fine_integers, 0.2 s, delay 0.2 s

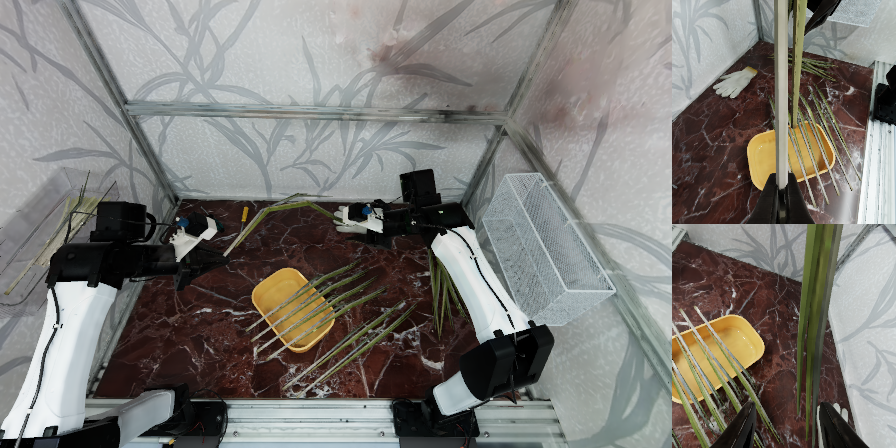R 343 -91 334, 26 81 -52, 92 -4 40, 44. L 241 182 353, 36 -79 -50, -91 -42 0, 6. Camera -109 -39 895, 64 -2 -77, 0 -100 3
34309,-9099,33426,-15790,-18807,-12793,4377,24122,18191,35293,19649,-12549,11388,642

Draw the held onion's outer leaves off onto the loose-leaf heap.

35781,-7758,32454,-16107,-18542,-13031,4074,24153,18253,35293,19670,-12528,11400,412
